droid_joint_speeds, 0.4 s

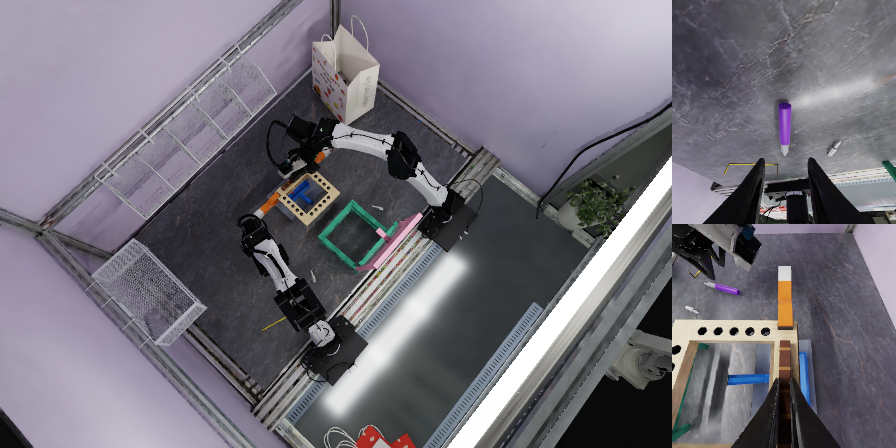R joints 21 132 122 -59 -40 -59, 447 -14 141, 3 70 -71, 100 -4 0, 11. L joints -13 106 80 -73 -1 5, 291 238 79, -16 6 -98, -33 -94 0, 41. Camera -11 290 1498, 18 -20 -96, -74 -67 0

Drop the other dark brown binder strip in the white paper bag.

[-0.01, -0.02, 0.06, -0.01, -0.08, -0.01, 1.00, 0.00, 0.00, 0.00, 0.00, 0.00, 0.00, 0.56]
